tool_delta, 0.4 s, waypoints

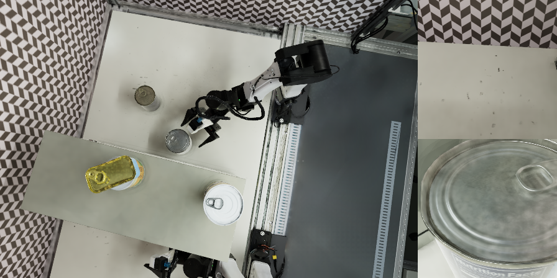R -66 961 112, -69 42 -59, -64 3 77, 95. L -202 918 -280, -98 16 9, 10 0 100, 95. Camera 1038, -1 100 10, 100 1 0

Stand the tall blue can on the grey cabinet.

R511511556497519499501 L500500500500500500500
